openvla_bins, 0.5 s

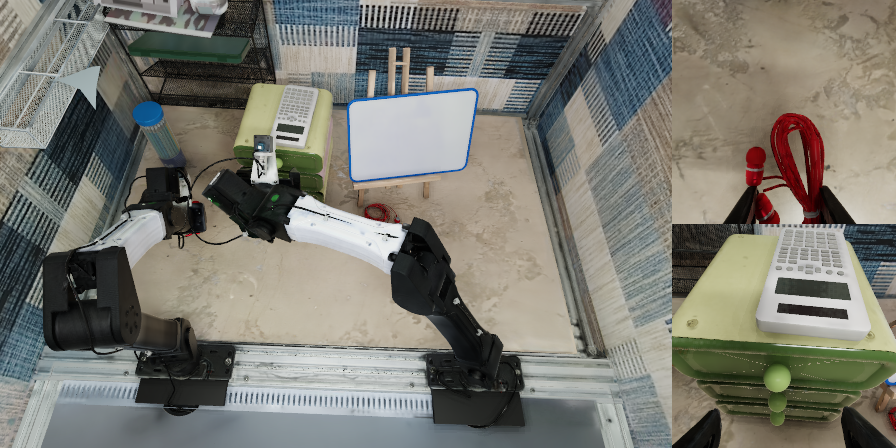R -129 -109 843, 5 -58 81, 100 4 -3, 77. L -346 -12 971, -5 -1 100, 99 -9 5, 35. Camera 907, 1 -48 -88

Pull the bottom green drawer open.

118 180 214 136 131 130 152 128 127 128 129 128 129 82
